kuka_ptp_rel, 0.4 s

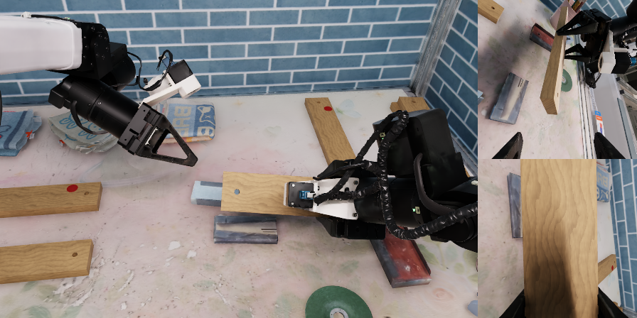R joints 28 61 31 -9 -3 -67, 280 -148 129, 65 40 -65, 73 -7 68, 58. L joints -17 116 93 -72 64 48, 312 53 177, -30 -85 -44, -74 -9 66, 66. Camera -124 1 561, 75 -4 -66, -3 -100 3

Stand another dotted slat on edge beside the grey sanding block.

R: PTP_REL {A1 -0.25, A2 -0.90, A3 -0.20, A4 -0.64, A5 -0.96, A6 -1.14}
R: GRIP(17.6)
L: PTP_REL {A1 -0.75, A2 -0.24, A3 -0.98, A4 1.94, A5 -0.05, A6 -1.45}
L: GRIP(65.6)
